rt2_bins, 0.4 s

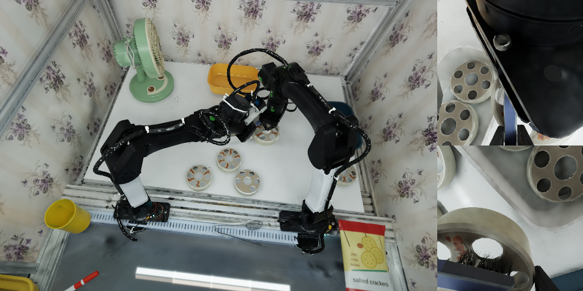R 323 -151 156, 0 -1 -100, 90 -44 0, 40. L 293 -84 177, 45 -61 -65, -80 -60 0, 10. Camera -196 8 894, 49 3 -87, 7 -100 0

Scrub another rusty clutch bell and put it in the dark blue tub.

0 128 129 127 127 128 129 255 132 130 133 125 126 130 255
